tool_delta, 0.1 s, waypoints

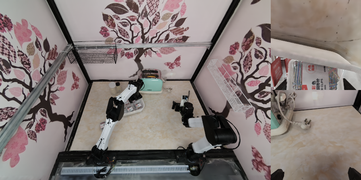R 367 795 524, 7 39 92, 99 5 -9, 93. L -19 831 574, -6 99 13, 86 -2 50, 68. Camera 886, -1 76 65, 100 1 0

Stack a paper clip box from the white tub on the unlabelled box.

R500500500 L502490433497502500489
